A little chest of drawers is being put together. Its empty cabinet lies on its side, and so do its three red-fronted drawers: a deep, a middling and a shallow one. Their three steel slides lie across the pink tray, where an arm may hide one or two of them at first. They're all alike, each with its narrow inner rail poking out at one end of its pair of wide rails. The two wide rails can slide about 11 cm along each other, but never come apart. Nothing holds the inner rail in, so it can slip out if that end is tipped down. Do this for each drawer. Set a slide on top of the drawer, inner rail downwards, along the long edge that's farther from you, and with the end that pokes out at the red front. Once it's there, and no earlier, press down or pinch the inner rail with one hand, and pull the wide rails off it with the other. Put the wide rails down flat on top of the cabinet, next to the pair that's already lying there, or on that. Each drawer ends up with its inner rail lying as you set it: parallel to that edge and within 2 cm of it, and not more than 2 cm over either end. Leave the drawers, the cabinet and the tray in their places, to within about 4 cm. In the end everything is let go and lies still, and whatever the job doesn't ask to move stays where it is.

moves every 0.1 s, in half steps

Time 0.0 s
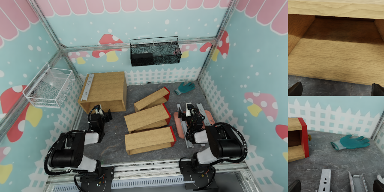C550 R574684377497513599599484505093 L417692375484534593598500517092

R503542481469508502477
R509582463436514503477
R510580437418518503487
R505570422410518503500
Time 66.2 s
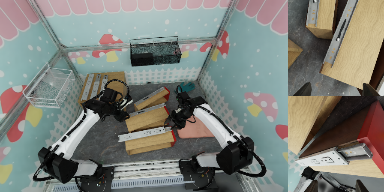C550 R534669332444582491570542442049 L470661348541585532560500420068

R548490497433598519500 L625530400501566498500
R547494498438592520500 L636522417505560497500
R541496504445586521500 L641514430508556497500
R534504503457566518500 L646518452508542497500
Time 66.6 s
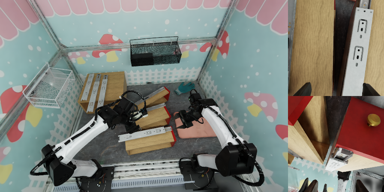C550 R544670335435576499531526408049 L491665332550585517530501405068

R526508504468550515500 L647534472506532500500
R513502501482526508500 L616536489502518501500
R504498498492510503500 L586532496497510503500
R497496495 L549514505
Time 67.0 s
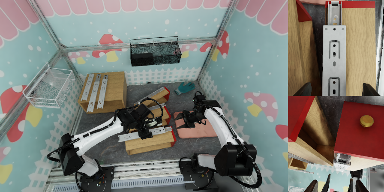C550 R547671336434575503517519403049 L507672326548587509517500401068

R497496495 L529500509
R497496495 L519494511
R497496495 L516492509
R497496495 L516492509
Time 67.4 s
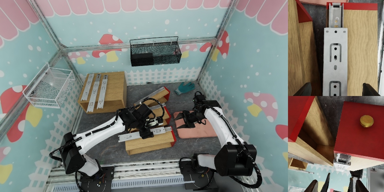C550 R547671336434575503517519403049 L508672327548587509518500402068

R497496495 L516494509
R497496495 L513498506
R497496495 L509502502
R498496496 L504502501
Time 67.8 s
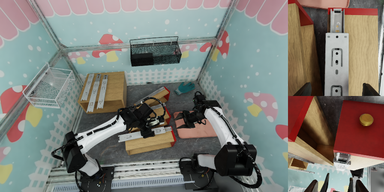C550 R546671336433574502516518403049 L510672328549587509518501402068

R498498496
hold
hold
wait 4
L519514509501496498500
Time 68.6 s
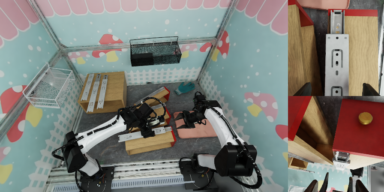C550 R546670335433574502516517403049 L510672328549587510518501402068

L540526519505494497500
L544542517504494495500
L538548514502498494500
L512542505500498497500
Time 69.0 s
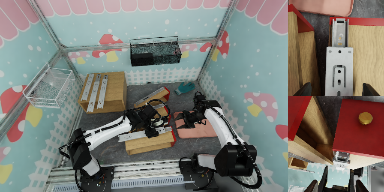C550 R546670335433574502516517403049 L516676330550586511519502402068

L491540495495500503500
L487530491496500505500
L490522494
L490520494
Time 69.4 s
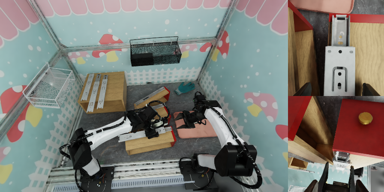C550 R546670335433574502516517403049 L516679330550586511519502402068

L490518494
L490516494
L490516494
L492510493
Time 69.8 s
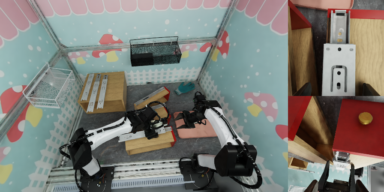C550 R546670335433574502516517403049 L515681329549587511519501402068

L495504496
hold
hold
hold
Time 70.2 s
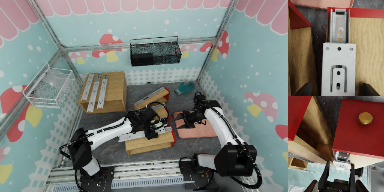C550 R546670335433574502516517403049 L515681329549586511519501402068

hold
hold
hold
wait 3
L498500499499502502460
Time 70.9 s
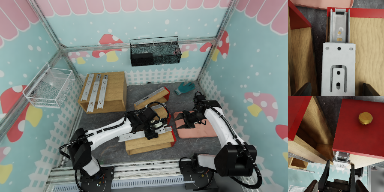C550 R546670335433574502516517403049 L515681329549586511519501402059

L498500499499502502460
L497500500499500502460
L499500502500500500461
L500500500500500500461
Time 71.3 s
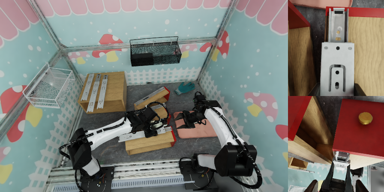C550 R546670335433574502516517403049 L515681329549586510519500402040

L500500500500500500460
R471504506496502510500 L499496502499504502490
R441508512493504523500 L498492506497506500490
R422528504483502525500 L499492504
